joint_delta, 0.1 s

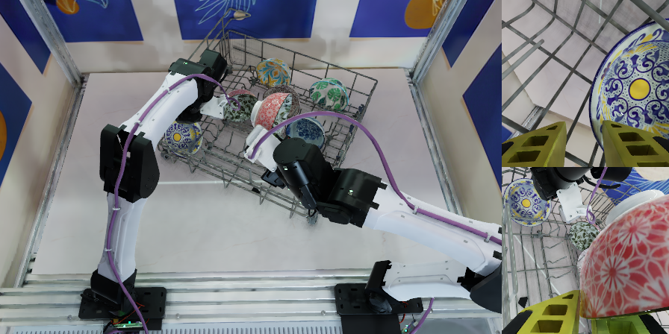R joints 61 66 61 -24 33 -21, 258 -46 301, 83 36 -42, 55 -62 56, 6. L joints -25 130 123 -71 -32 65, 479 181 152, 38 40 -83, -91 0 -42, 24. Camera -179 -4 938, 52 0 -86, -2 -100 -1

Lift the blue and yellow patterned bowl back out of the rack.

R500500500500500500494 L501521488520514503495
